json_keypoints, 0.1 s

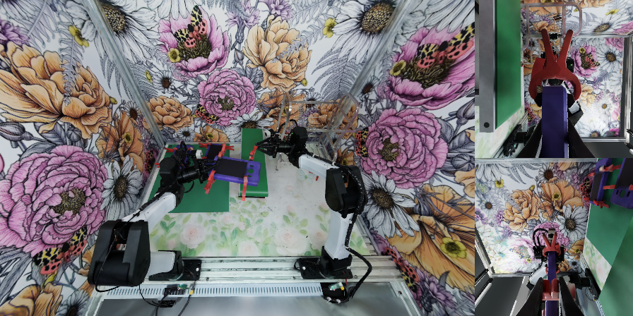R 453 -46 272, 2 100 0, -1 0 -100, 18. L 339 138 275, 39 -92 0, -1 0 100, 22. Camera -65 58 796, 65 -1 -76, -1 -100 0
{"right": {"points": [450.2, -166.1, 271.8, 453.1, -46.2, 291.2, 452.6, -46.1, 253.0]}, "left": {"points": [292.8, 249.1, 274.9, 339.1, 138.3, 295.8, 339.3, 138.5, 253.9]}}

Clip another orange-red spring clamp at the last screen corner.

{"right": {"points": [451.0, -165.6, 276.2, 453.6, -45.7, 287.3, 453.6, -45.6, 267.3]}, "left": {"points": [292.8, 249.1, 274.9, 339.2, 138.4, 284.6, 339.3, 138.5, 264.6]}}
